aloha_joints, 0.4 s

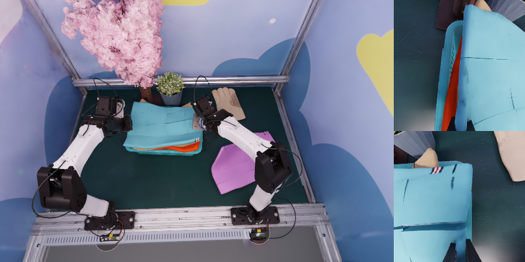R joints 35 94 80 -40 14 36, 374 -92 176, 58 12 -81, -4 -98 -17, 10. L joints -7 83 68 -39 7 -13, 373 236 174, 55 -19 -81, 0 -97 23, 9. Camera -189 -40 984, 54 -3 -84, -4 -100 1
[-0.124, 1.453, 1.184, -0.686, 0.123, -0.233, 0.10, 0.610, 1.638, 1.397, -0.696, 0.237, 0.623, 0.11]

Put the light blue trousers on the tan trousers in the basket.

[-0.127, 1.436, 1.180, -0.626, 0.118, -0.269, 0.00, 0.612, 1.638, 1.407, -0.647, 0.237, 0.685, 0.00]
